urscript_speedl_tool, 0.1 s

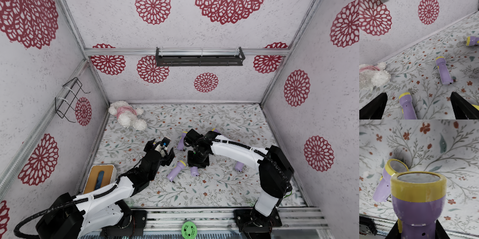R 70 787 351, -21 98 -2, 98 21 -5, 35. L -84 708 422, 23 32 92, 88 34 -34, 94. Camera 888, 0 77 64, 100 0 0

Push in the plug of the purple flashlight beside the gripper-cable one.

speedl(in_tool([0.043, -0.044, -0.023, 0.19, -0.24, 0.36]), a=5) # right
rq_move(255) # right
speedl(in_tool([0.035, 0.093, -0.105, -0.30, 0.00, 0.33]), a=5) # left
rq_move(0) # left
